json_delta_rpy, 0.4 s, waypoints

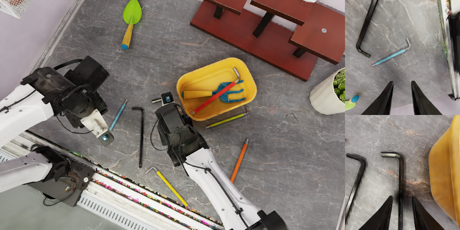R 274 45 24, 34 30 -89, 66 -75 -1, 40. L 191 264 91, -1 1 -100, -88 48 2, 38. Camera 161 -3 752, 19 8 -98, 42 -91 1

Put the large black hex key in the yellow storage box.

{"right": {"position": {"x": 0.9, "y": 4.2, "z": -12.1}, "rotation": {"roll": 0.0, "pitch": -0.3, "yaw": -0.2}, "grip": 0.44}, "left": {"position": {"x": 0.0, "y": -0.9, "z": -0.7}, "rotation": {"roll": 0.1, "pitch": -0.2, "yaw": -0.3}, "grip": 0.43}}
